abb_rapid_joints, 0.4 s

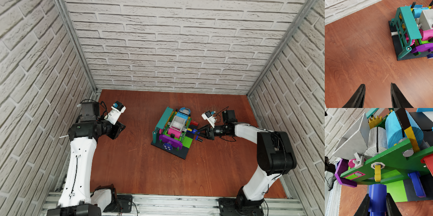R joints 5 104 57 -18 -65 -24, 342 -122 112, 9 92 -39, 73 -32 -60, 24. L joints 10 64 66 -57 27 33, 285 274 252, 57 -36 -73, -53 -85 0, 38. Camera -111 93 905, 61 -2 -79, 2 -100 4
T_ROB_R: MoveAbsJ [5.2,104.2,57.2,-18.4,-65.2,-23.7], vmax, fine, tool0;
T_ROB_R: g_MoveTo 23.6;
T_ROB_L: MoveAbsJ [9.6,63.9,65.7,-56.7,26.9,33.1], vmax, fine, tool0;
T_ROB_L: g_MoveTo 38.0;

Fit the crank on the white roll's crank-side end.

T_ROB_R: MoveAbsJ [5.7,104.8,57.3,-17.5,-65.0,-22.7], vmax, fine, tool0;
T_ROB_R: g_MoveTo 12.3;
T_ROB_L: g_MoveTo 38.8;
